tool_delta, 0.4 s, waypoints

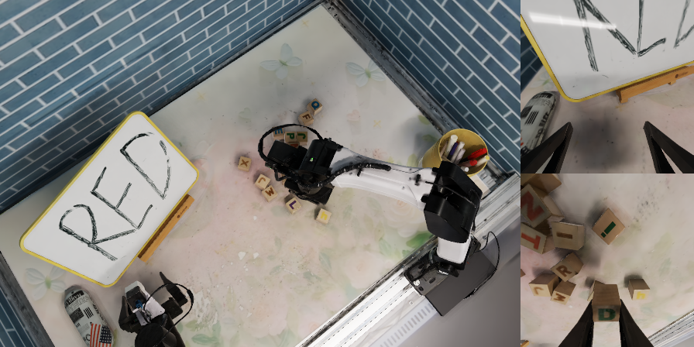R 107 1033 244, 1 100 -1, 90 -1 -43, 29. L -272 1034 14, -50 44 74, 84 3 55, 94. Camera 1107, -1 96 27, 100 1 0

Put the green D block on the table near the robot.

R494505486499500496471
